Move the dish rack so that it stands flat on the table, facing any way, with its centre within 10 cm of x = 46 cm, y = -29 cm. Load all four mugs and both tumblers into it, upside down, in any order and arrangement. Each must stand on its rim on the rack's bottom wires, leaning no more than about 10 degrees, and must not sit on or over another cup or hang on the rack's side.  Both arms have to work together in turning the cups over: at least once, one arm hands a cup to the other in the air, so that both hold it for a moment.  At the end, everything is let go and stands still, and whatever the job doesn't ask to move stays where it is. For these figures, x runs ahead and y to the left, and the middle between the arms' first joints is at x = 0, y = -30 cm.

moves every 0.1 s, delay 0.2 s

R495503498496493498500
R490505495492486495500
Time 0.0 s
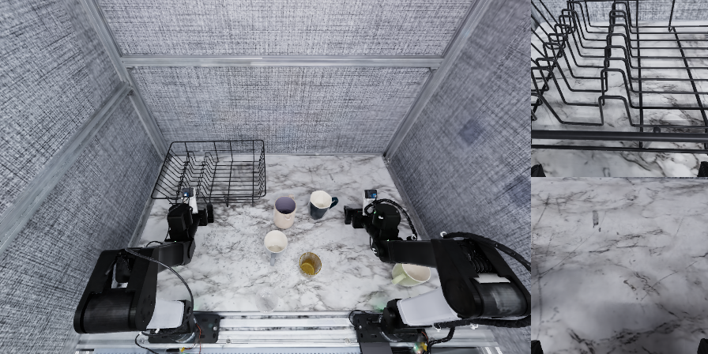C551 R589682362499549587600496503095 L432674360493541591600501507096

R486502494490479493500
R485493497491475493500
R484485499492474492500
R484485498492473492500
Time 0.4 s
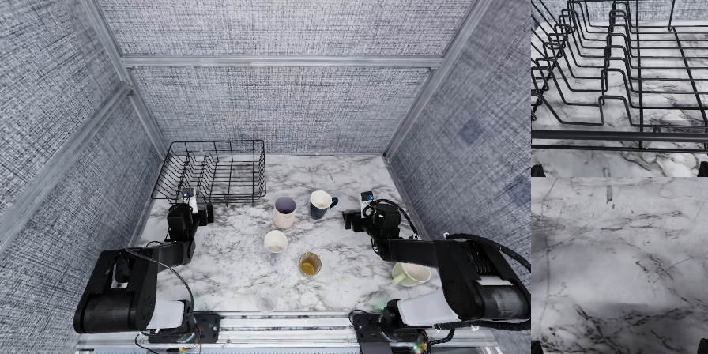C551 R588686360494556582599494512095 L432674360493541591600501507096

R483489494490473491500
R484492492489473491500
R484492491489473491500
R484491491489473491500
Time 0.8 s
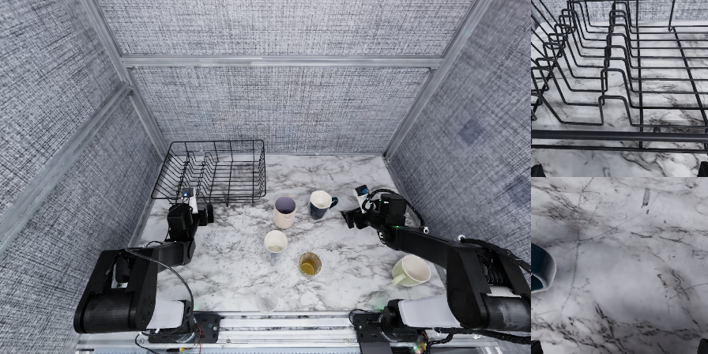C551 R584682361478564573592488538095 L432674360493541591600501507096

R483491491489473492500
R481493489487472492500
R480495487486472492500
R480494486486473492500
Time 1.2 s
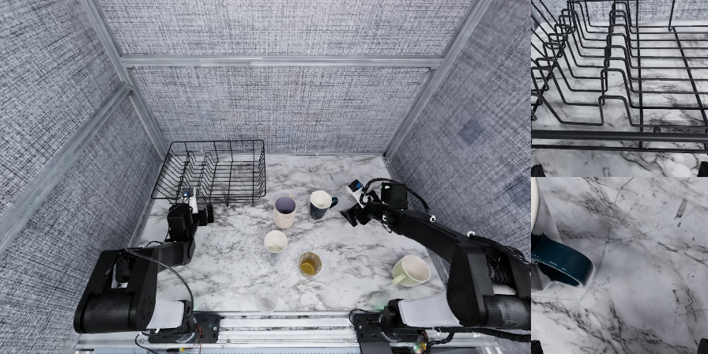C551 R580677361468572562579484559095 L432674360493541591600501507096

R479493485486473493500
R479493484486473493500
R480492483485473493500
R480492482485473493500
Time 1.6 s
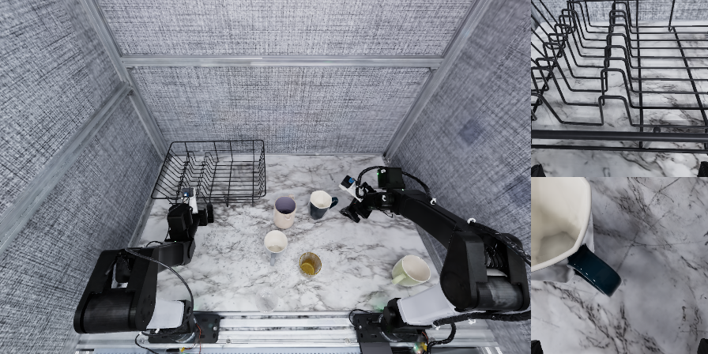C551 R576674362463581546561484578095 L432674360493541591600501507096

R479492482484473493500
R479492481484473494500
R478492480483474493500
R479491480483475492500
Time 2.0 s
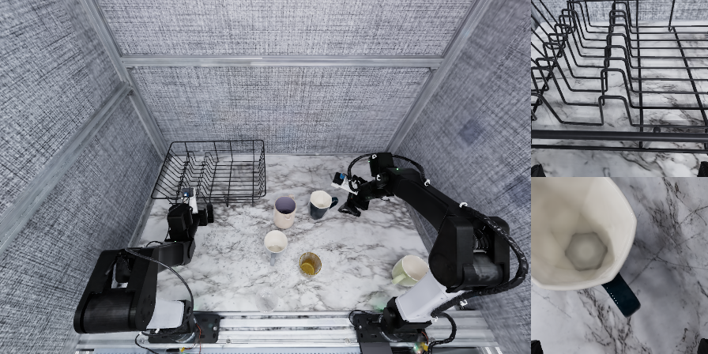C551 R570670363461587529538487591095 L432674360493541591600501507096

R478492484485478493500
R481494486488482493500
R485497487489486494500
R489497488490489495500
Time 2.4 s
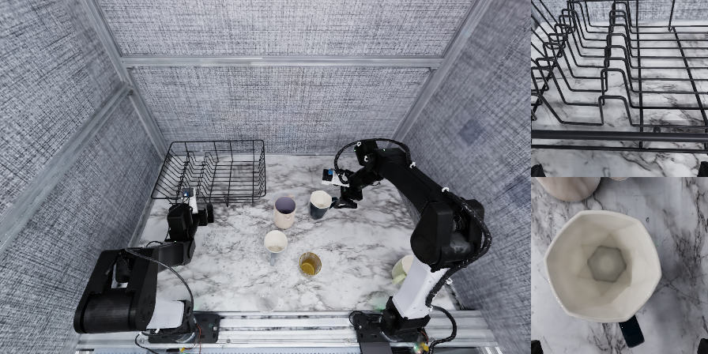C551 R562666364461591513515493599095 L432674360493541591600501507096

R495499488492492496500
R496500489493494497500
R495500489493495497500
R493499492494495498500
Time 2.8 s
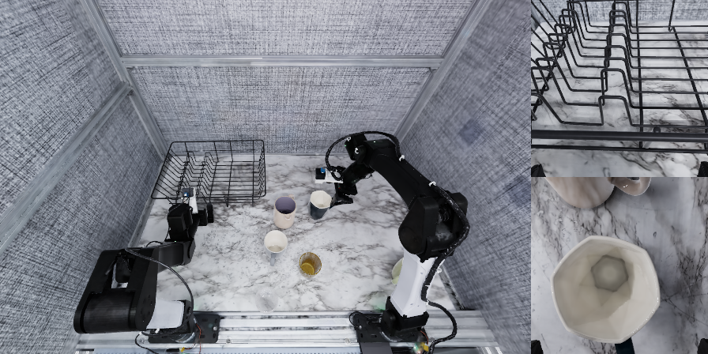C551 R558664365464593506505495600095 L432674360493541591600501507096

R492499493494495498500
R492500492494495497500
R493499492494495497500
R495500490494496498500
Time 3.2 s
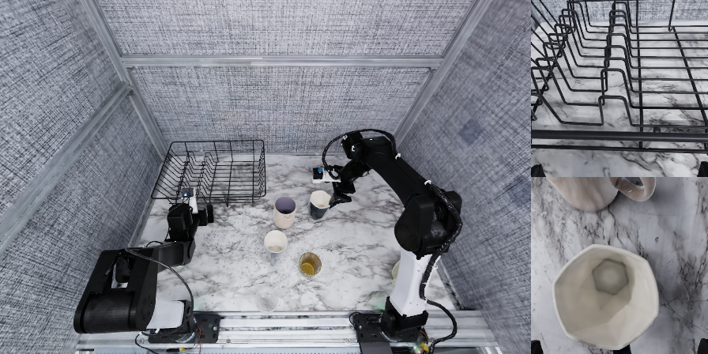C551 R556664366465593504501496600095 L432674360493541591600501507096

R498501489494497498500
R501502489494498498500
R501502490494498499500
R500501490494498499500
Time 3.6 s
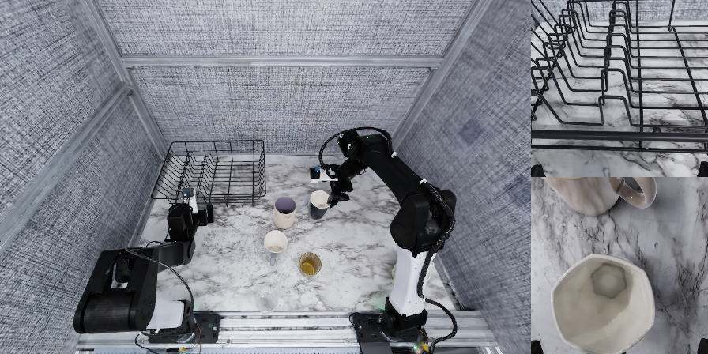C551 R555663366466594503498496600095 L432674360493541591600501507096

R500501490495499499500
R500501491495499499500
R500501492496499499500
R500500495
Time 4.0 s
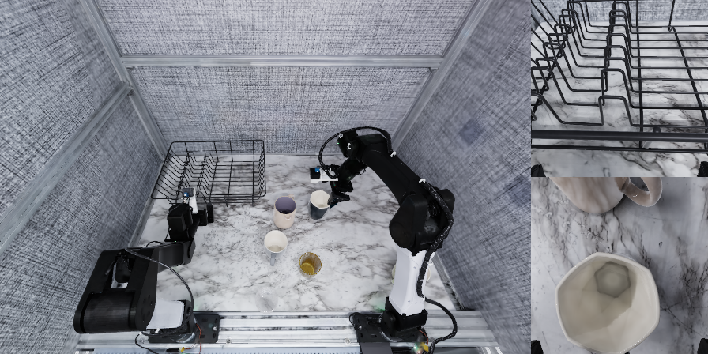C551 R555664365466594501497498600095 L432674360493541591600501507096

R500500498
hold
hold
hold
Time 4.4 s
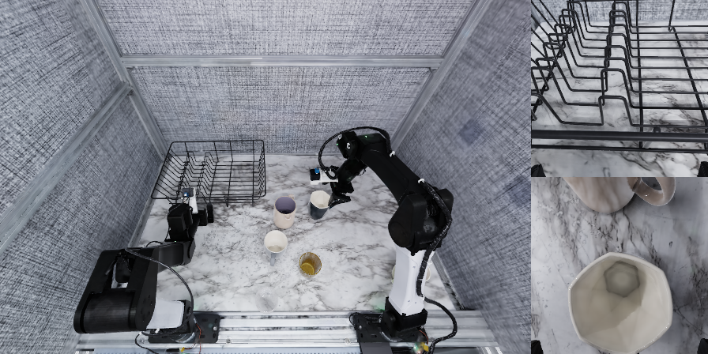C551 R555664364467594497497502600095 L432674360493541591600501507096

hold
R499507502502501501500 L510500494499502493500
R499514503 L519501488499504485500
R497521502 L529494482500505478500
R494521501502501501500 L536485480502506473500
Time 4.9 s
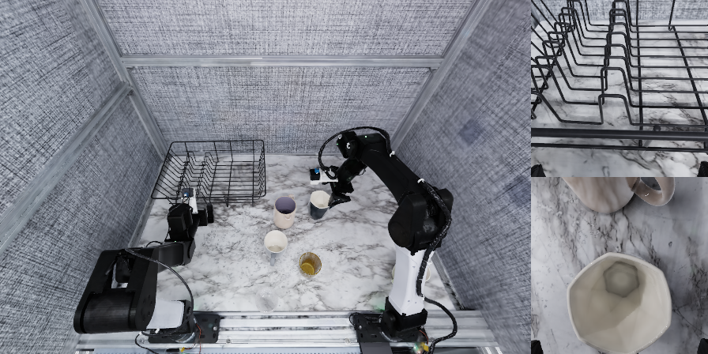C551 R555665364467594497497502600095 L432675360494542590600499507096

R491522502503501501500 L541477482504507472500
R490523502503502501500 L541477482504507471500
R490522501502502501500 L541479483503507471500
R492521501502503501500 L541480483503507471500
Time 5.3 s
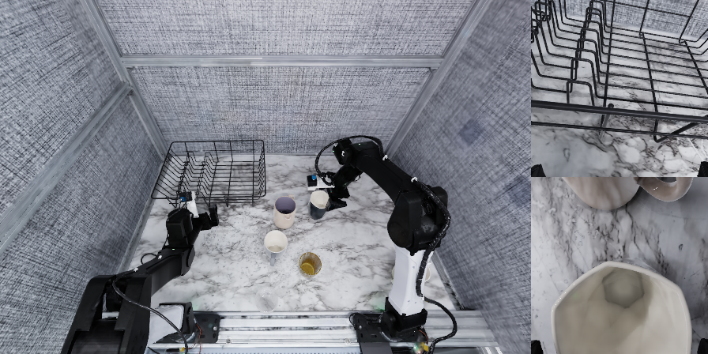C551 R553673363467594496495503600095 L440670354507539592597477503096

R493517500 L541476485504507471500
R495517498500502501500 L541473486505507471500
R497510499 L529480491503505478500
R498503502 L529478492504504478500
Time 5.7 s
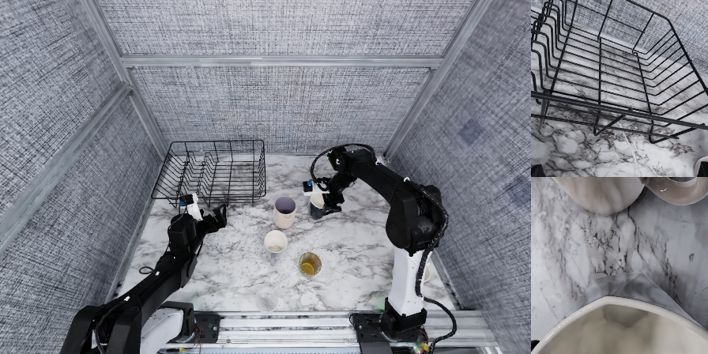C551 R551679363467594496495502600095 L452663349522531593588452495096

R498499502501501501500 L530473493505504477500
R498499501500501500460 L536465491508505474500
R498499501500501500460 L535458492510505473500
R498499500500502500460 L523465495509503479500
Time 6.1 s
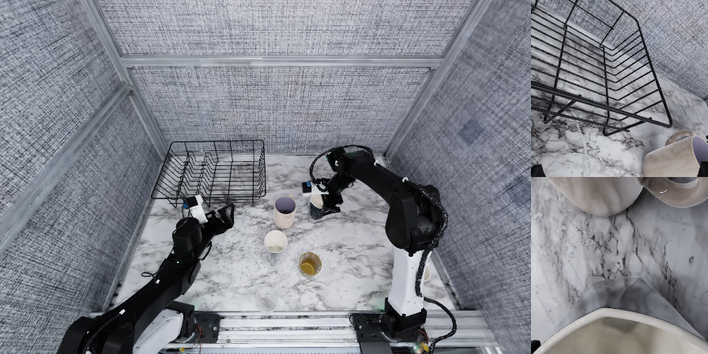C551 R550680363467594497495501600088 L462659346533525591575434491096

R499499500500502501460 L522465495509502479500
R499500500500502501460 L525462494509503477500
L522466494508503481500
R496493500501501502490 L521462494509503479500
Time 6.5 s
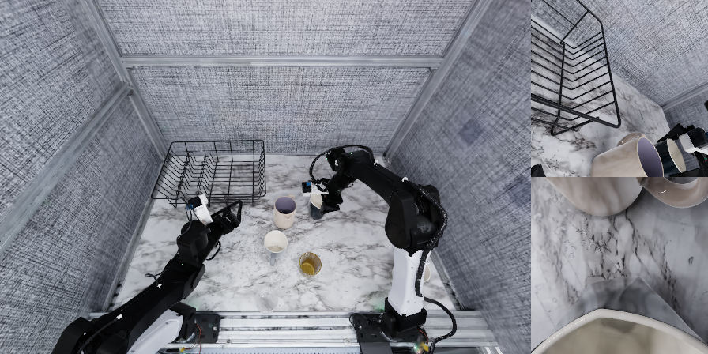C551 R550680363467594497495501600081 L471651344541513590560421484096

R494487501502500504490 L521459495509502477500
R494486501503500504490 L519463495508503480500
R494474499502500505490 L520460494509503478500
R494463496501501506490 L520454493510503475500
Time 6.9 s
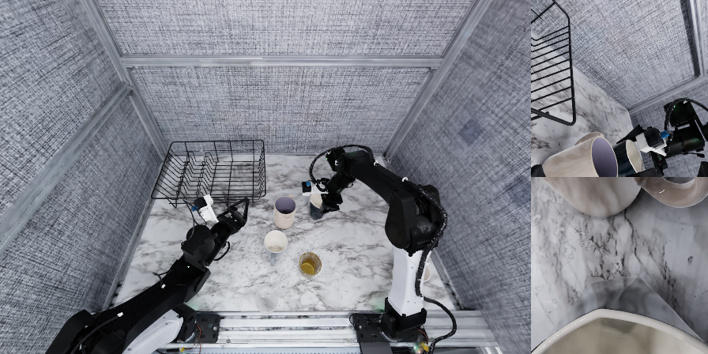C551 R550680363467594497497502600081 L479645341546501589544413479096

R491449493500503511490 L528456491510505475500
R489438490500506517490 L528458491509506475500
R489441489501506518490 L520461494509504479500
R488436484501509522490 L516463495508503482500
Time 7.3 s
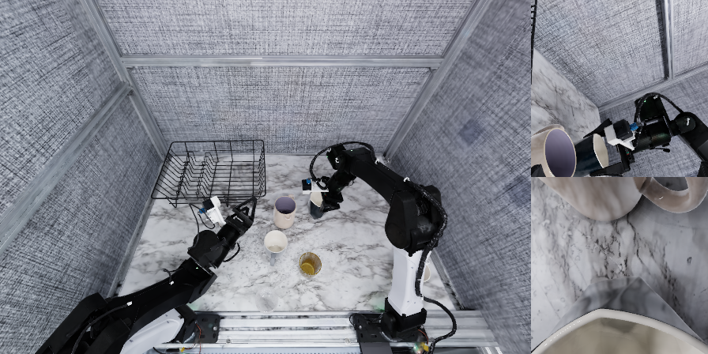C551 R549676362466594496498504600081 L487640339550491586526407475096

R487433483500512525490 L516466495507503483500
R489445485500510522490 L513471496507503487500
R487446486500512523490 L507476497506501490500
R484446488500513526490 L501477499506500492500
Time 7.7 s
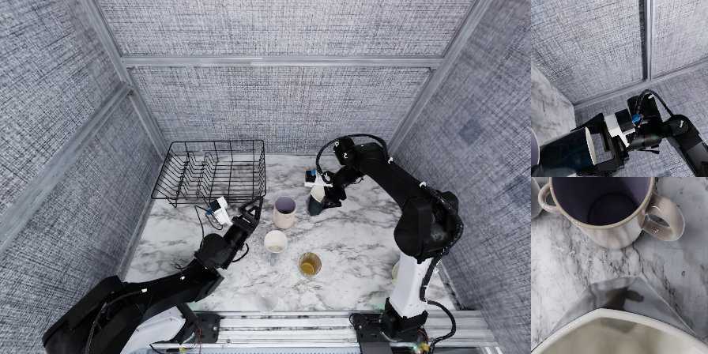C551 R547664359453588498506505600081 L493637337552483584513405473096

R482443489500515529490 L501478498505500493500
R480436493502517531490 L502481498505501495500
R478435496502516532490 L503483498504501496500
R476437498502515533490 L503484499504501496500
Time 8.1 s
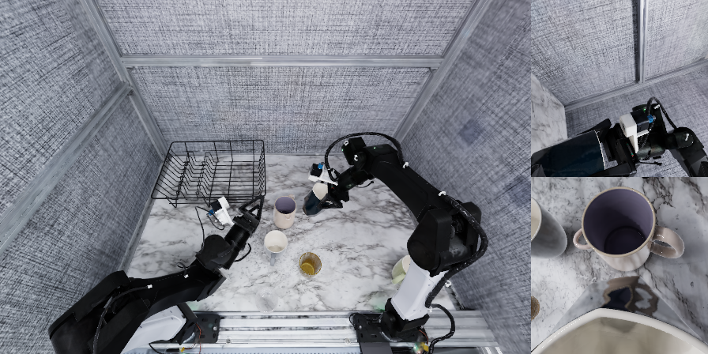C551 R544655354440580502519512597081 L493635337551480584509405471096

R475442499501513533490 L502489499503501497500
R474444500500512533490 L500494499
R474444501501510533490
R474442503501509534490
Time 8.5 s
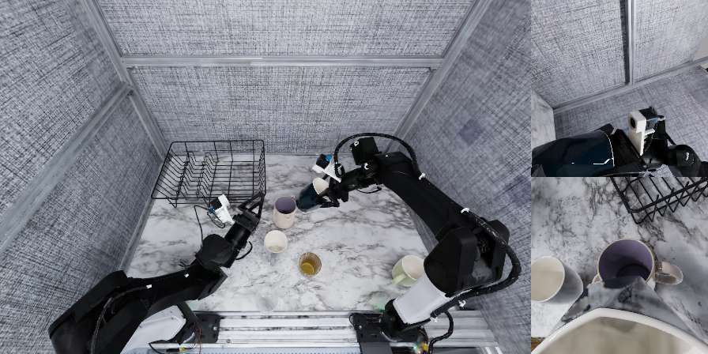C551 R539646353426567512535521591081 L494631337550475583505405468096

R474440502502507534490
R474439501502506534490
R475438500502504533490
R476437499502503533490
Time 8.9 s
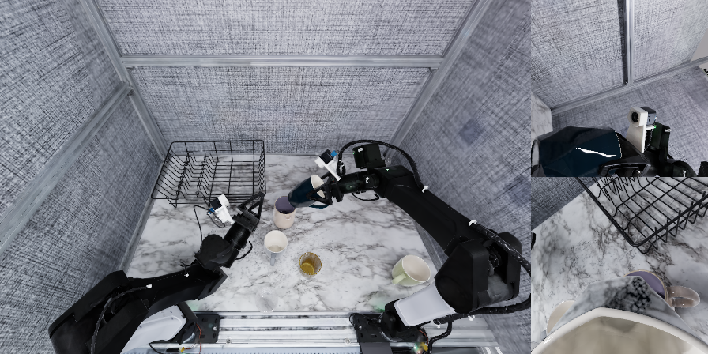C551 R534642353417551520543538581081 L494631337550474583505406468096

R478436498503501533490
R480436497503501532490
R481435496503500532490
R482433496504499531490
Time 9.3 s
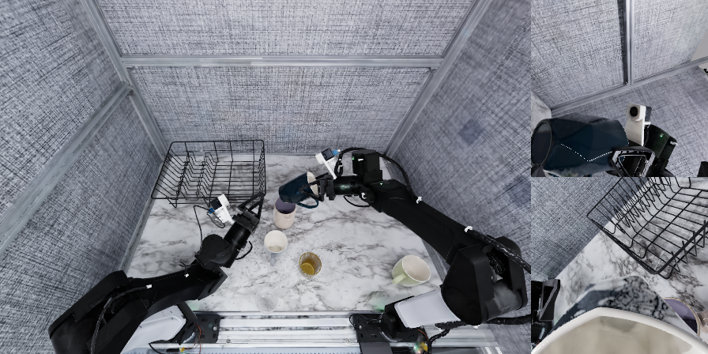C551 R528638354410535525541559570081 L494631337550474583505406468096

R484430495505498532490
R486430495505498532490
R488434495504497531490
R490439495502497531490
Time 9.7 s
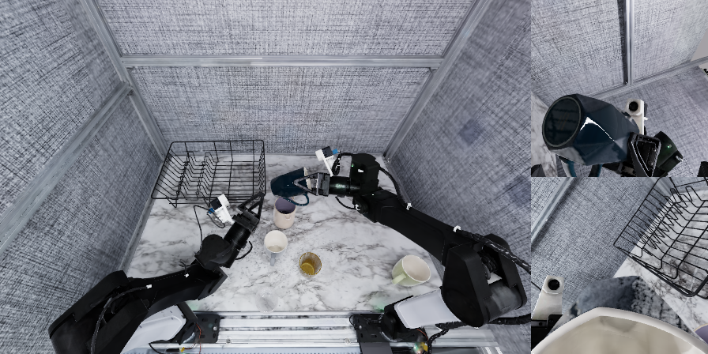C551 R522632355405516526529575559081 L494631337550474583505406468096

R493453497500497527490
R496463498499498522490
R498470499500498518490
R501470498505500514490
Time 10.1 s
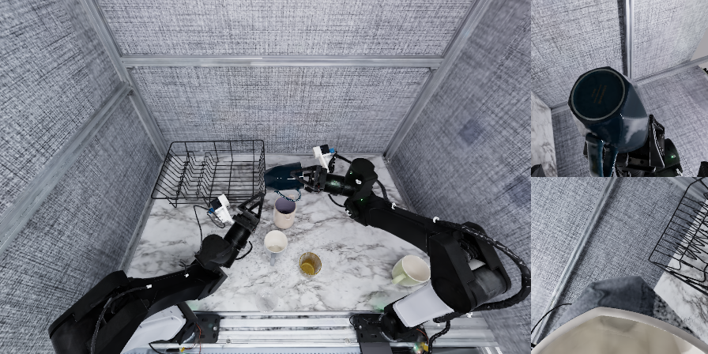C551 R517627356403499524511588546081 L494631337550474582505406468096

R502470497508501512490
R503471497510501510490
R503473498510501510490
R503477499510502509490
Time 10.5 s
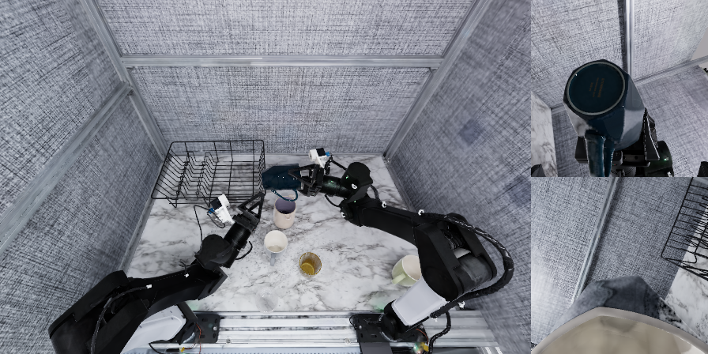C551 R515628356403495522503594535081 L494631337551474582505406468096

R503478499509502509490
R503477498510502508490
R503474498511502508490
R504471498513502508490
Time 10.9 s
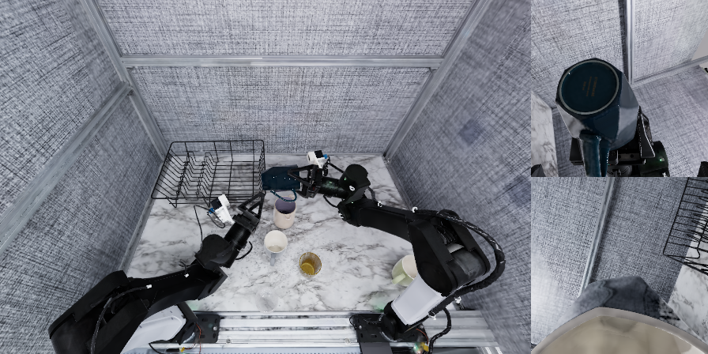C551 R515631357403494522501596529081 L494631337551475582505405468096

R505470498515503508490
R505469497516503508490
R505468497517503507490
R505469497516503507490
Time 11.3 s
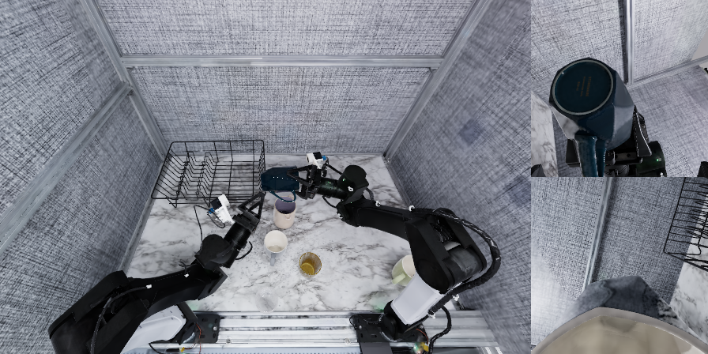C551 R514632357403494522500597525081 L494631337551475582505405468096

R505470497515503507490
R505472497514503506490
R504475497513502505490
R504479497510502504490
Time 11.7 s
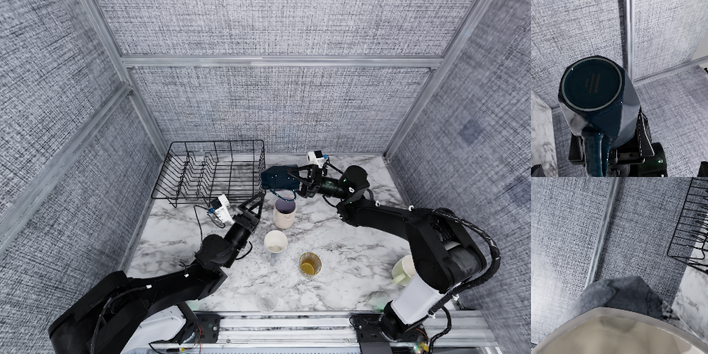C551 R515630357403491522498596529081 L494631337551475582505405468096

R503483497509501503490
R503486497507501502490
R502491498504501501490
R501496499
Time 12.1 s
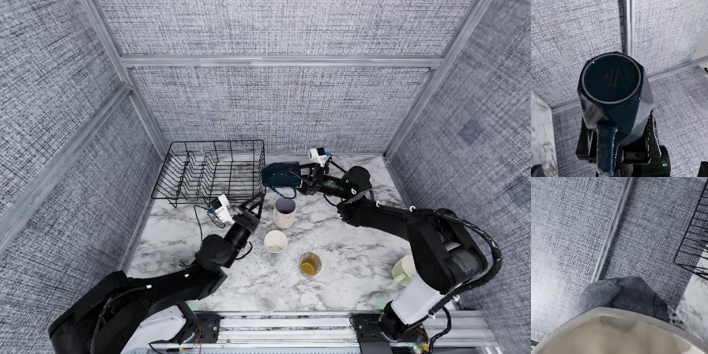C551 R515626357403487522496593536081 L494631337551475582505405468096

hold
R500504502
R499505502
R499505502
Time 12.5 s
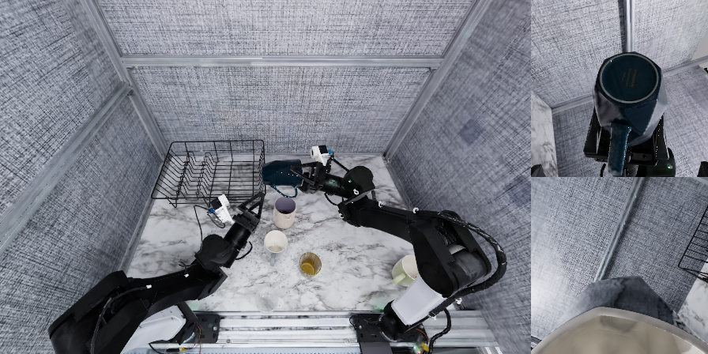C551 R515623356404485522495591540081 L494631337551475582505405468096

R499505502
R500505502
R500505502
R499505501
R499504501
R499503501
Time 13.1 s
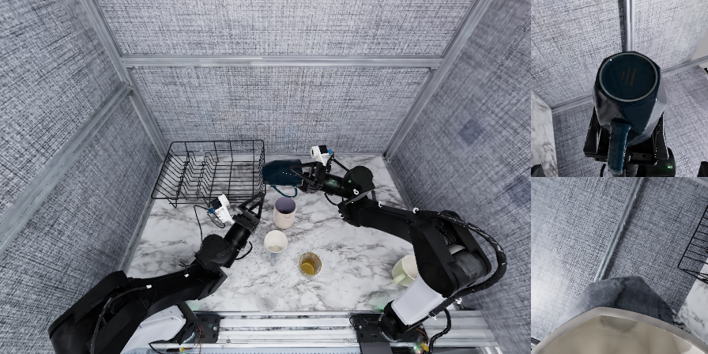C551 R515623356404485523495591540081 L494631337551475582505405468096

R500503501
R500502501
hold
hold
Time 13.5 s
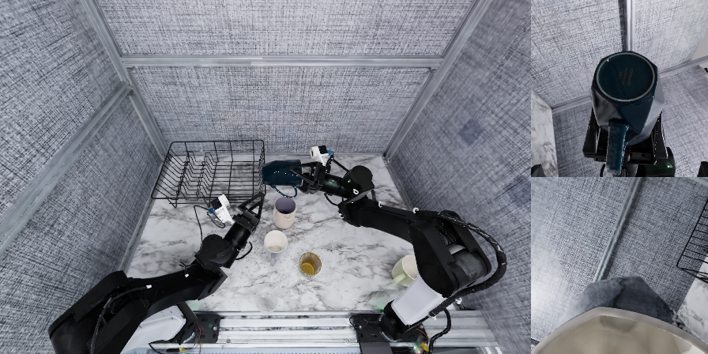C551 R515624356404486523496592539081 L494631337551475582505405468096

L505498510499500501500
L509497519498501502500
L515492528
L518488534
L520487535
L520488535
L519489534
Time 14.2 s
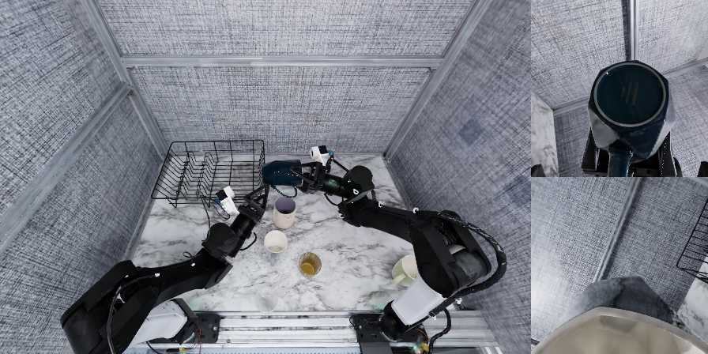C551 R515624356404486523496592539081 L498629344551477583507405469096

L518489533500500499500
L515491527
L511493521
L507493512501500499500
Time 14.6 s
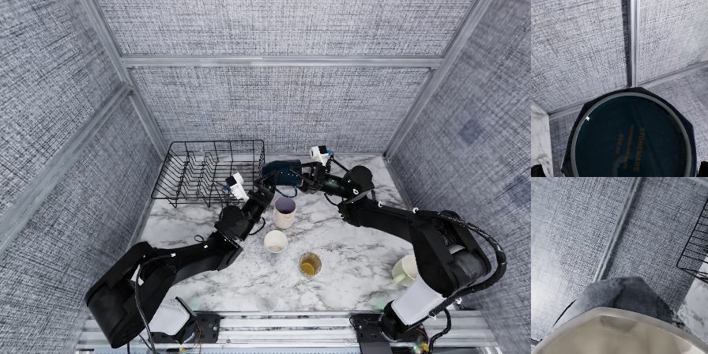C551 R515624357404486523496592539081 L504626354552477582506405469096

L506492507
L504493506501500498460
L504494505501500498460
L503497506500499499460
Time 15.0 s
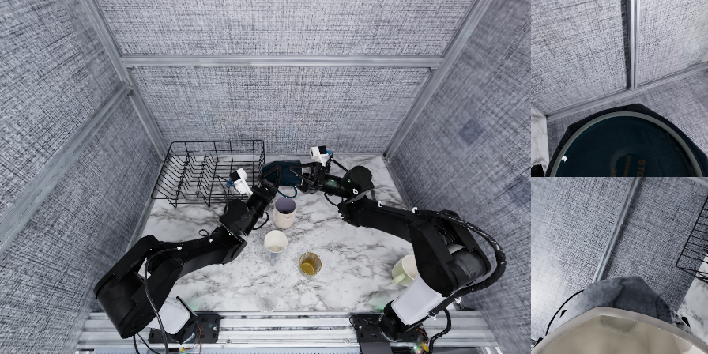C551 R515624357404486523496592539081 L506624356552476582506405469086

L503497505500499499460
L503497506500499499460
L502497506
L501497506
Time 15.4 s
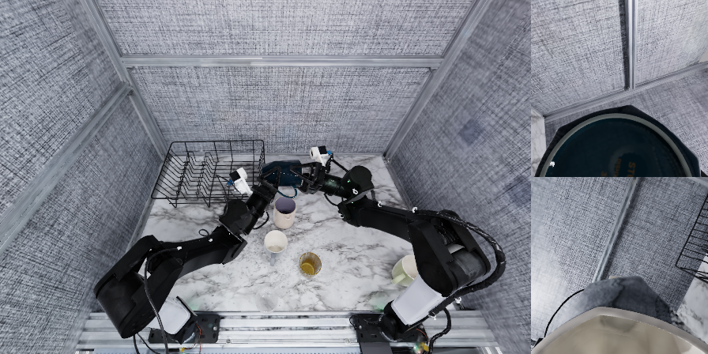C551 R515624357404486523496592538081 L506624356552476582506405468077

R499498497501499501515 L499482500505499496490
R498498495502498501515 L496467495510500493490
R497498494502497501514 L494453491514500489490
R497502495500497499500 L494452491514500489490
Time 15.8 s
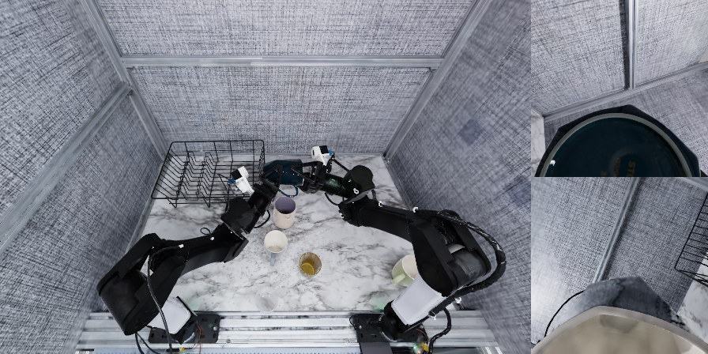C551 R516624357404485524496592539088 L507624357552476582505405469077

R509513494496497498500 L486462489513501492490
R521524492493497496500 L476471488511501495490
R526534494492499493500 L478473496511502502490
R527538498492502490500 L480472504512502508490
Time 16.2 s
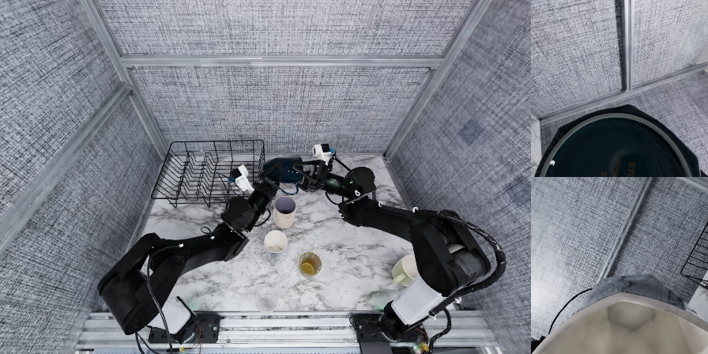C551 R517622356404482523494590543095 L506622358552474582504406468077

R516543497495505486500 L484469511514504513490
R507552495495507481500 L488466513515505517490
R502553496494507481500 L492463509516505514490
R502557498494509478500 L490469513515505517490
